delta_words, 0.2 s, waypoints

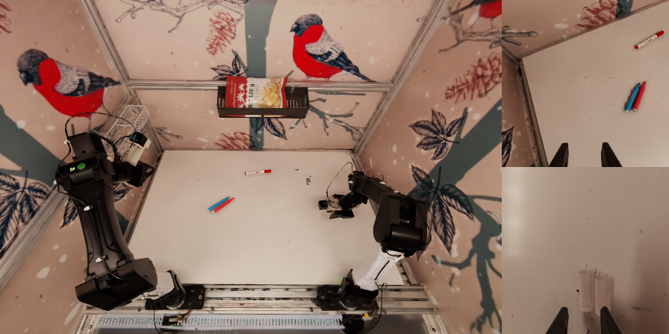R 366 833 416, -32 95 1, -9 -5 99, 27. L -334 522 421, 21 70 68, 92 8 -38, 26. Camera 874, 1 77 64, 100 -1 0

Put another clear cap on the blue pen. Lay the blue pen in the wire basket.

R open 1 L right 23 down 27 away 15 tipaway 2 cw 4 tipleft 1 open 1
